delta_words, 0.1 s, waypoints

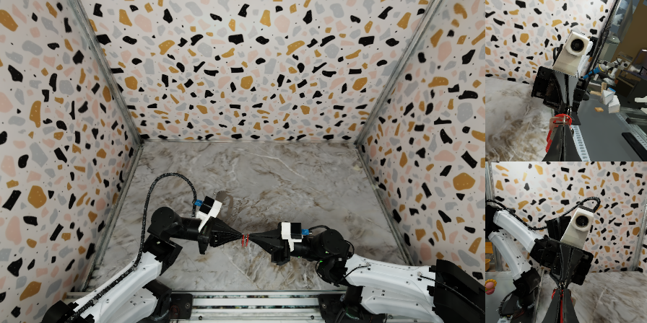R 39 589 237, -97 -24 9, 11 -5 99, 4. L -6 593 244, 98 -7 -16, -18 -30 -94, 2. Camera 875, 1 76 64, 100 -2 0

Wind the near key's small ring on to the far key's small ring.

R down 8 near 2 tipnear 1 ccw 1 tipright 1 open 10 L right 2 down 8 away 1 tipnear 3 cw 1 tipleft 1 close 2
